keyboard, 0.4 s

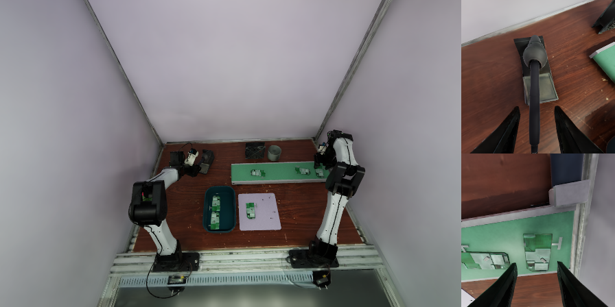R 509 831 567, -1 100 0, 99 1 -14, 55. L -237 812 573, 30 72 62, 90 0 -44, 50. Camera 898, -3 77 64, 100 3 0

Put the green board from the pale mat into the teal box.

L> d40 r24 s36 k3 q3 j1
